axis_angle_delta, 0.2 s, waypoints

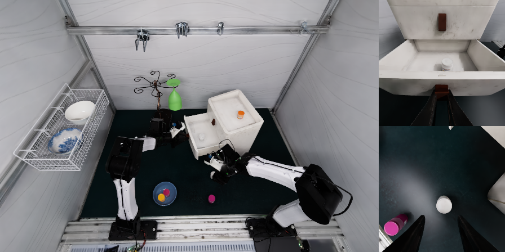R 231 -88 61, 20 31 -93, 82 -57 -2, 58. L 431 71 117, 24 -92 -31, -97 -26 1, 16. Camera -130 65 879, 64 -1 -76, -2 -100 0

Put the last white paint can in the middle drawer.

right position: 1.2 1.7 -3.4; rotation: 0.37 -0.91 -0.16 1.7; gripper: 5.8
left rotation: 0.52 0.73 0.43 0.6; gripper: 1.2
